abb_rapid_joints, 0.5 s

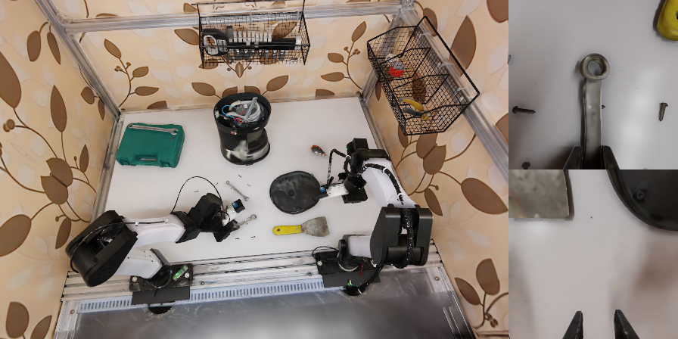R joints -8 73 50 -66 1 -100, 192 -327 89, 1 0 -100, 100 6 1, 24. L joints -50 77 20 3 16 11, 152 59 16, 17 -61 -77, -92 -38 10, 14. Camera -190 -1 956, 52 -2 -86, -8 -100 -2
T_ROB_R: MoveAbsJ [-7.5,72.6,49.9,-66.5,0.6,-100.5], vmax, fine, tool0;
T_ROB_R: g_MoveTo 23.7;
T_ROB_L: MoveAbsJ [-50.1,76.7,19.8,3.3,15.8,11.2], vmax, fine, tool0;
T_ROB_L: g_MoveTo 14.3;

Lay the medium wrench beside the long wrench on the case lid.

T_ROB_R: g_MoveTo 24.5;
T_ROB_L: MoveAbsJ [-50.6,65.1,29.6,-17.3,15.2,10.7], vmax, fine, tool0;
T_ROB_L: g_MoveTo 0.0;
